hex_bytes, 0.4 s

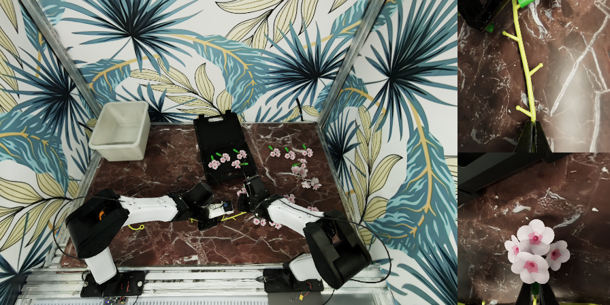R 70 850 377, -29 86 43, 95 31 1, 9. L -34 866 311, 56 83 6, 15 -2 -99, 4. Camera 880, 1 80 60, 100 -1 0

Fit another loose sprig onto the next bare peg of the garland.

7FA80180D8027F87FEF9F8008008008008007F7FFF
